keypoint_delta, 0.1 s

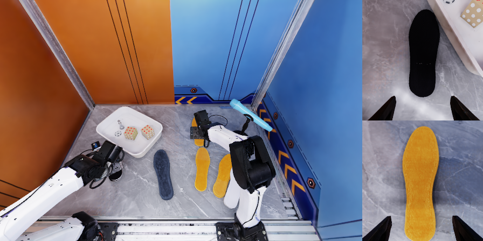R 109 722 521, 0 83 56, 100 0 1, 78. L -329 670 297, -26 86 44, 86 0 51, 76. Camera 788, 0 76 65, 100 1 0

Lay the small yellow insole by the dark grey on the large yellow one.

R496518531497502500506500499 L500500500504500502496500498
